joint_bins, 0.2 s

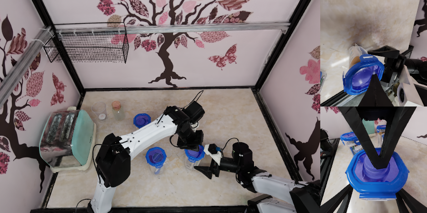R joints 18 68 9 30 -46 -19, 215 -109 98, 36 87 -34, 92 -40 -4, 83. L joints -51 116 106 -62 23 -41, 234 -93 160, -12 -46 -88, -21 -86 47, 0. Camera -125 51 882, 64 1 -77, -1 -100 -2

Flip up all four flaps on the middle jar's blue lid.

128 128 127 128 128 129 228 128 128 128 129 129 128 0
